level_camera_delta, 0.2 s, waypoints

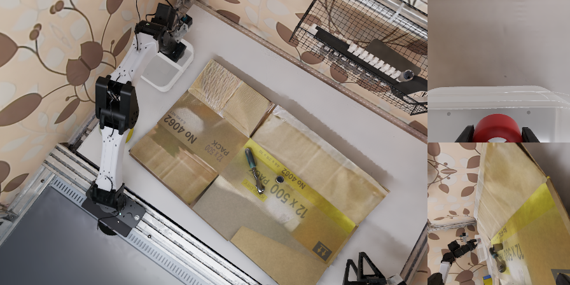R 397 935 -144, -3 35 94, 1 94 -35, 92. L -138 1031 551, 20 94 26, 79 0 -61, 35. Camera 1065, -1 98 21, 100 1 0

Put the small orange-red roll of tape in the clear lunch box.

R500500500500500500500 L499511497499500500512
